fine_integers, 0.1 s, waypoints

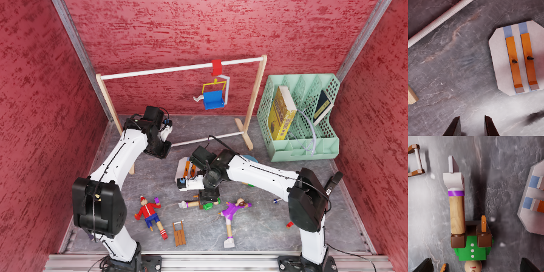R 239 65 105, 1 28 -96, 99 11 4, 74. L 371 229 181, 30 -10 -95, -35 -94 -2, 23. Camera -119 73 890, 63 -1 -77, 0 -100 2
23870,6469,10456,-19593,-21924,-3222,7447,37063,22888,18073,30116,-5525,4975,2310

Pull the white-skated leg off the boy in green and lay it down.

23463,6083,9064,-19651,-22093,-2799,7550,37080,22879,18063,30185,-5366,4914,2280
